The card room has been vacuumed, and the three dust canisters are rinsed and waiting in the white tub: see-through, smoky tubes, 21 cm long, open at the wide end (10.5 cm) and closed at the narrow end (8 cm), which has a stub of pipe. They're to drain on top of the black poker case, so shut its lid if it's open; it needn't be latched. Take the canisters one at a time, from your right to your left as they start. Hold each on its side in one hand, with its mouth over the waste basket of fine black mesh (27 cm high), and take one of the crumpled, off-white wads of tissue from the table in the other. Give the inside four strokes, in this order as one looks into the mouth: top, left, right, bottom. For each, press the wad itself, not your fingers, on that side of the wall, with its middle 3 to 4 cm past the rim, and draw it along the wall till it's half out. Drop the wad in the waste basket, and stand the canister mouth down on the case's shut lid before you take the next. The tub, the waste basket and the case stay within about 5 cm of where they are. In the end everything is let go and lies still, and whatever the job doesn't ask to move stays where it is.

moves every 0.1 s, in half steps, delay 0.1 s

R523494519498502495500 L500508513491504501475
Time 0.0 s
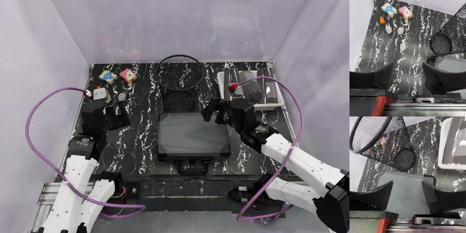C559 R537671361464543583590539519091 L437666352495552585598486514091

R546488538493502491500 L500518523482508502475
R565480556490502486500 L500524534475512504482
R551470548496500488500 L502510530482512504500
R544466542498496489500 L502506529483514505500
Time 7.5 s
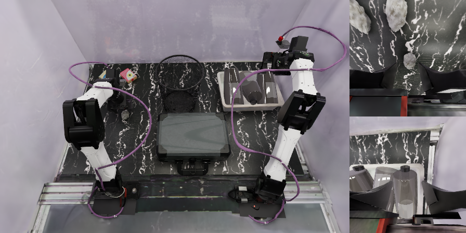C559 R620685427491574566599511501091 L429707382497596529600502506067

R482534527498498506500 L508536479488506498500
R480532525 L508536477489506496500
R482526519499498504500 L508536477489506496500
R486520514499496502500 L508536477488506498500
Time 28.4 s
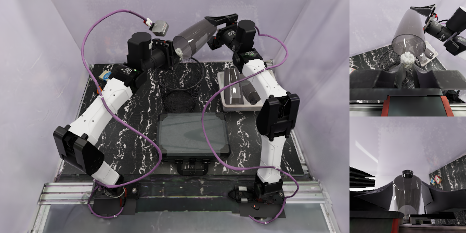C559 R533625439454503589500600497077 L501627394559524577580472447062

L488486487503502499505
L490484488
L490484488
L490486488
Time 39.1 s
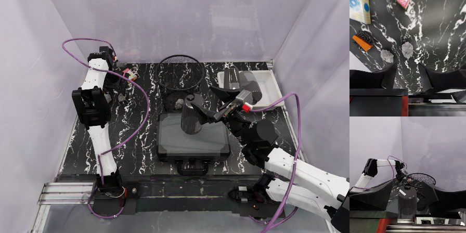C559 R523622346435462566571500570091 L422699406505597524598500480066

R549520494448504466500
R560528517441508468500
R561542531436508470500
R558560540433508473500
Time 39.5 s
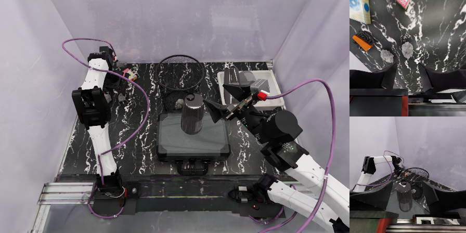C559 R535616347438479576577505564091 L422699406505597524598500480066

R551578542428508476500
R547584541428506480500
R548578539431506485500
R553572536436506487500
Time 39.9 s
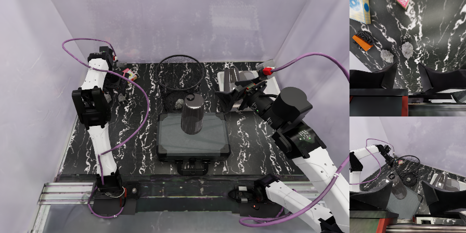C559 R545625356446510584584515553091 L422699406505597524598500480066

R552566534442506490500
R534550517456500492500
R534550517457500495500
R538544518459500496500
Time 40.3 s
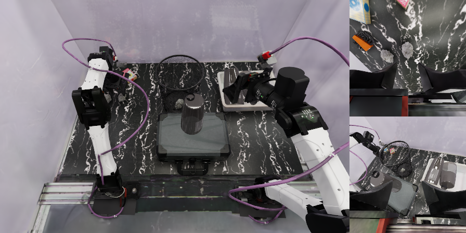C559 R553635363453534581588524541091 L422699406505597524598500480066

R536530519467500497500
R542538524466502494500
R543546522462500495500
R541536521468500495500
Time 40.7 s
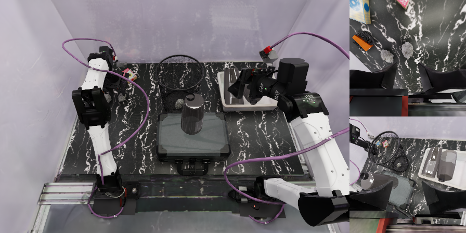C559 R561640368458549577591528531091 L422699406505597524598500480066

R547540523465502496500
R546548519463500497500
R543538518465500498500
R550544520465502496500
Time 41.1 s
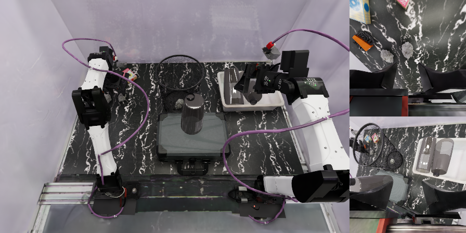C559 R570646375464562570593531520091 L422699406505597524598500480066

R551548517463502497500
R552546515465502496500
R557550519463504497500
R558554515461504496500
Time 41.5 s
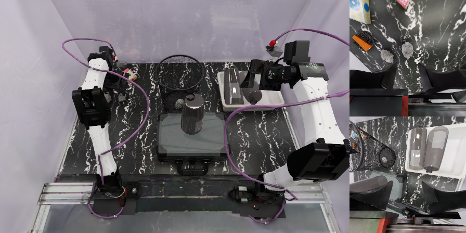C559 R579654380469574560594531510091 L422699406505597524598500480066

R558552515461504496500
R560558511459506496500
R557562506458506498500
R551560501460506498500
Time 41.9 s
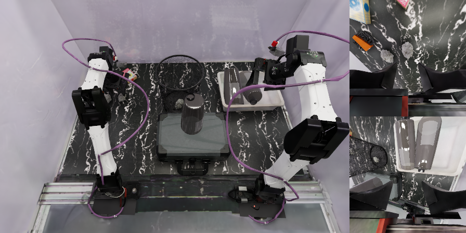C559 R588662385473584547595531499091 L422699406505597524598500480066

R534544493470502500500
R527536491474502501500
R519528490478500503500
R520524497480500503500
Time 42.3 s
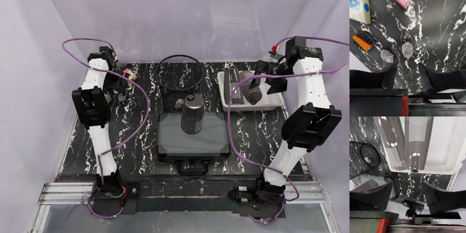C559 R593668387475589537595530492091 L422699406505597524598500480066

R518530496480500503500
R516528491480500503500
R512522490482500502500
R510516491486500503500
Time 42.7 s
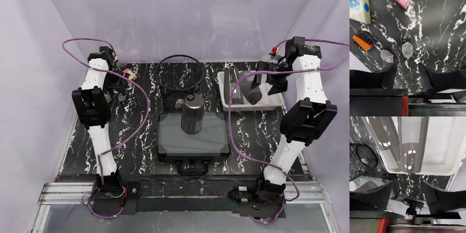C559 R596673388476592531595529489091 L422699406505597524598500480066

R510516491486500503500
R510518491486500503500
R510516491486500503500
R506512489488500504500
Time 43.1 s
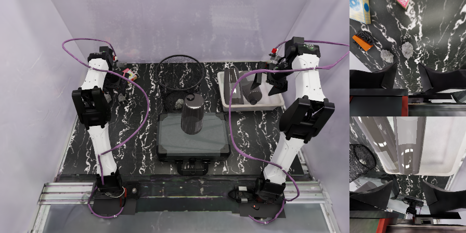C559 R597675389476593529595529487091 L422699406505597524598500480066

R503506486490498503500
R501502485492498504500
R500500487494498504500
R500500487494498504500
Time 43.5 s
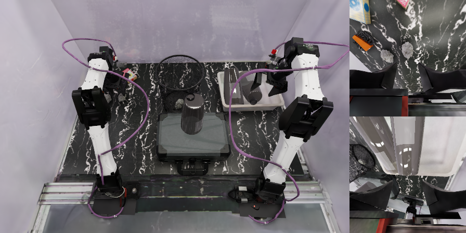C559 R598675389476593527595529486091 L422699406505597524598500480066

R502502490495498502500
R498504493
R497504497
R496502499
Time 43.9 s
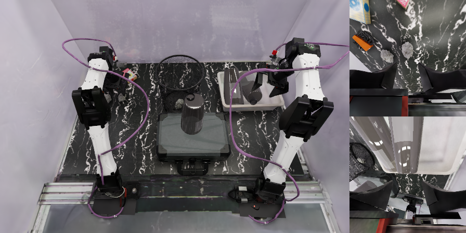C559 R598676387475594525595529486091 L422699406505597524598500480066

hold
R497498503
R497498503
R497498503
R497498501
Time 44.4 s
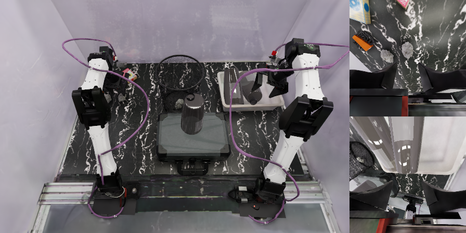C559 R598676387475594524595529486091 L422699406505597524598500480066

hold
hold
R488524504502502501500 L505530504501490498500
R478546507 L508554507499482497500
R476552506502504501500 L507558509499480497500
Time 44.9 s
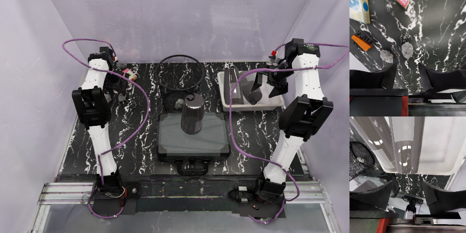C559 R598679387474594523594530485091 L422702405505597522598499483066

R478542513506504500500 L505546521504484499500
R481522523511504498500 L504540529506490500500
R483516524511504498500 L503542527506494502500
R485508518509504499500 L503540522
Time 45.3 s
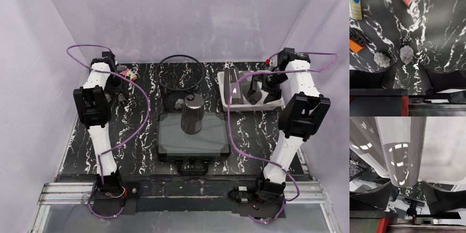C559 R596688388473594522594530484091 L423707407505597524599498489066

R486508516507502498500 L501530515
R485510512505502498500 L498518512501500503500
R484514509 L497512509
R485518507 L497510508501502504500
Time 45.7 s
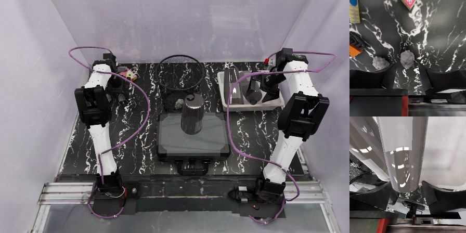C559 R595690390474593524594530485091 L423710408505597524599498489066

R485518507 L497510508
R489518507 L497508508
R493518502501500498500 L497508508
R496516499 L499508508
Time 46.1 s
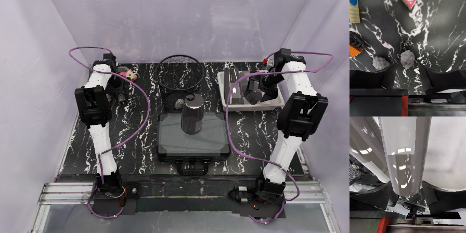C559 R595691391474593526594530485091 L423710408504597524599498490066

R496514499 L499508508
R494512498 L499508508
R494510498 L497504508
R494510498 L497496508
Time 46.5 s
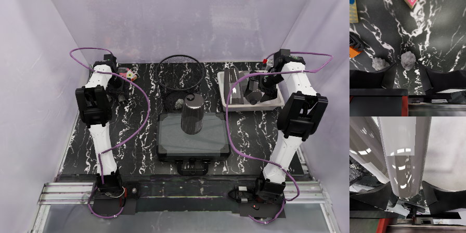C559 R595691392474593526594530485091 L422712408503597523599499490066

R495510496 L500492506
R495508496 L500492506
R496504499 L501494504
L501494503
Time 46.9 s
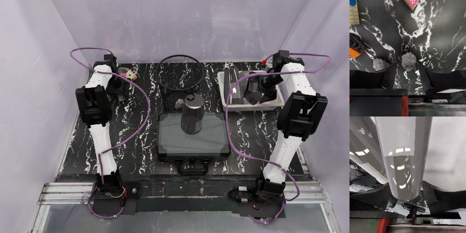C559 R594693391474593525594530486091 L422712409503597524599500489066

L502496501
hold
R503498499
hold
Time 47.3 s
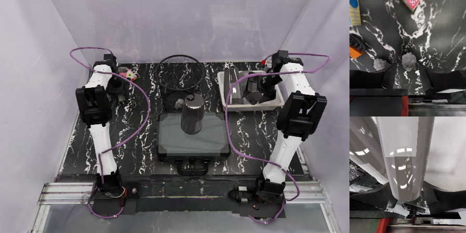C559 R594693391474593525594530486091 L422712409503597524599500489066

hold
R501496498
R501496498
R500496500
R500494500
R500494500
R500494500
R500494500502498501460 L501498498500502500460
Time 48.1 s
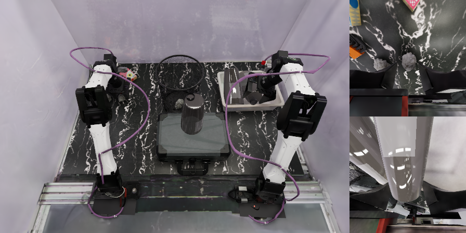C559 R594693391475594525594530485091 L422712409503597524599500489066

R500494500502498501460 L501498498500502500460
R500494500503498499460 L501498498500502500460
R500496500502498501460 L501498498500502500472
R500496500502498501460 L501498498501502498475
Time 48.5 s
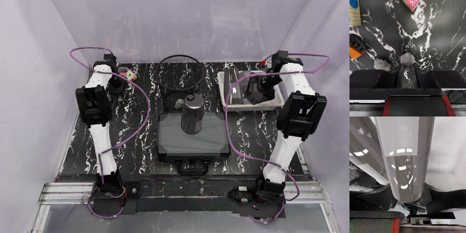C559 R594693391475593525594530485076 L422712409503597524599500489026

R500496500502498501460 L501498498501500498475
L503498499501500498475
R506448502513498500490 L501464503503500499490
R510402502525496503490 L501430509506500500490
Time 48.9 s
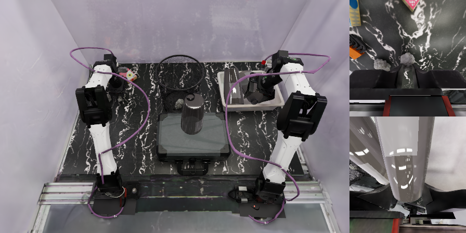C559 R594692391475593525594530486076 L422712409503597524599500488026

R517368500533496503490 L514394509511502493490
R522350499537496503490 L526366511517502487490
R523352508543492499490 L533362502518504485490
R515366512543486494490 L537364492517502483490
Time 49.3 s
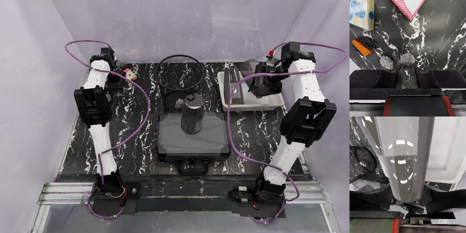C559 R596672391475588542595530493076 L423699411506595530599498487026

R495402515539476493490 L544384490518504479490
R478428520538468490490 L548406490517504476490
R471446528538464488490 L552418491520504473490
R468450541542462485490 L555424495523506472490
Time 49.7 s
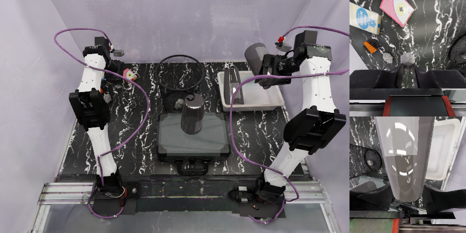C559 R596659391475580554596525507076 L428683411514591540598492484026

R459452549544460484490 L557428502525506471490
R456454556547458483490 L555422514530506470490
R456454556549458482490 L554422520534506472490
R457452559552458481490 L554424520534506470490
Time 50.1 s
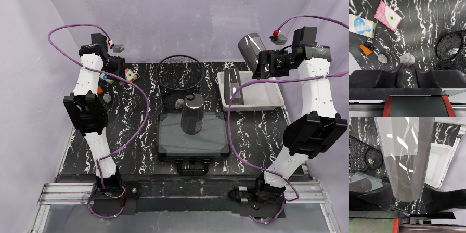C559 R590653395470572562595514528076 L434674410525584548596483479026

R457450561552460481490 L558426517534506470490
R454448562554460481490 L557424519534506470490
R452448561554460481490 L556422521536508471490
R453450559554458479490 L556420521536508471490
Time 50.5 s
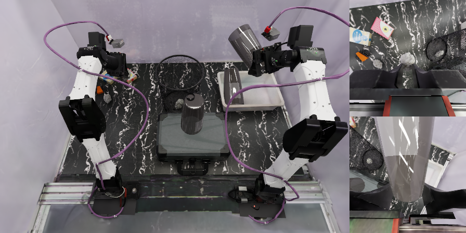C559 R584647400465562570589498546076 L441667410535574558593476474026

R451448559554458479490 L555422518537508469490
R449446558556458480490 L555420518537508469490
R447446557556458480490 L556420516537510469490
R446444555556460480490 L556416516539510469490
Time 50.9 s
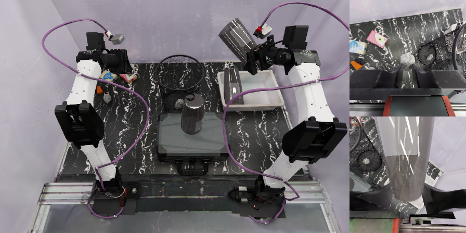C559 R578643406457551574578480559076 L448659411545561566589469467026

R445448557556460480490 L557416514538512471490
R444454554554460479490 L557414512538512471490
R444462554554460481490 L556412510538512471490
R443468556552460481490 L555414507539512469490
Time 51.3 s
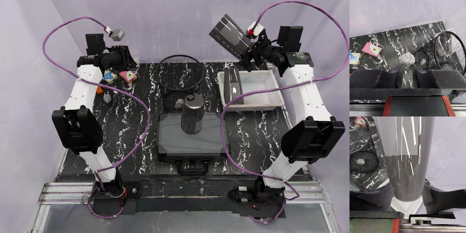C559 R571638411448539576564459565076 L455651411554545571584465459026

R442472555552460481490 L556414503536512471490
R442474553552460481490 L557412502538512471490
R440484553552460481490 L558412500538514471490
R440492553549460482490 L559414496538514471490
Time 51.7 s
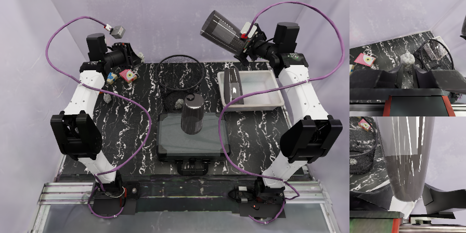C559 R564631415438527573548439563076 L462644410561529573578462450026

R440494548549460482490 L560416492538514471490
R441492546549462482490 L564418487538514471490
R440490542551462482490 L565420485538510471490
R439488539551462482490 L560420486538506471490
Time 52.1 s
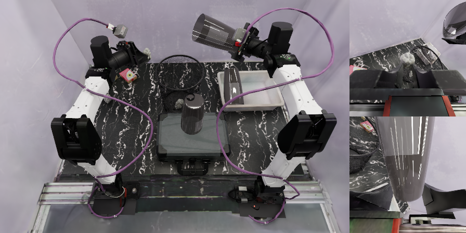C559 R557629419428518567532423555076 L472637408568512572570461440026

R438490537553462483490 L561420484539504469490
R438490535553462483490 L560420481539504469490
R439484533556464482490 L562422476539504469490
R440478529557464484490 L562424471537504469490
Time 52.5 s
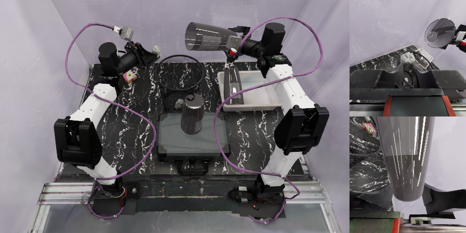C559 R549629422418511557516411542076 L483632404573494568562462431026

R455478524545472489490 L540434478530502475490
R460476522544476490490 L536442483528500476490
R466476524539480491490 L530452488525498477490
R467478526539482491490 L534464489523500478490
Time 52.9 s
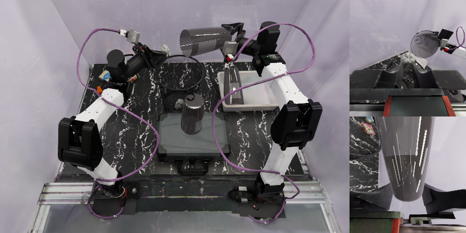C559 R544625424413506548507403524076 L491627401574480564556465425026

R467492526532484493490 L535470487520500480490
R472504524525486494490 L524472494517500483490
R477514522519488494490 L515480501512496483490
R479514522517490495490 L511488504509496486490
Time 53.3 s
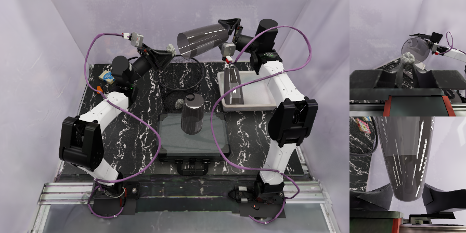C559 R541622425410503543503401512076 L496622397574470560552469420026

R482512521516492497490 L512496507507496488490
R482512521514492497490 L514500507504498489490
R482514521514492497490 L514502509504498489490
R484516522511494498490 L511508510502498490490
